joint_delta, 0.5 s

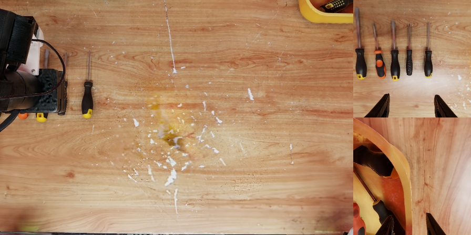R joints -8 138 124 -66 2 81, 497 -397 53, 15 -8 -99, -99 0 -15, 42. L joints -13 88 73 -62 -2 -13, 308 241 137, 21 0 -98, 0 -100 0, 59. Camera 159 4 757, 17 0 -99, 1 -100 0

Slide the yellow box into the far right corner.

R501459548411501500501 L500500500500500500501
